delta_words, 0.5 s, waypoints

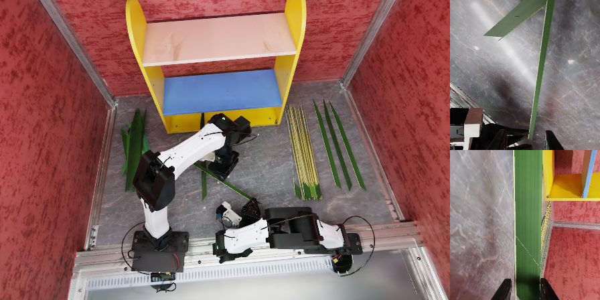R 79 908 277, 28 32 91, 15 -95 28, 21. L -22 835 357, 0 98 -20, 51 18 84, 30. Camera 968, -2 88 48, 100 2 0

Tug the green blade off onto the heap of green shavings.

R left 6 up 31 away 19 tipaway 5 ccw 6 tipright 3 close 21 L right 19 down 8 tipnear 2 ccw 2 open 1
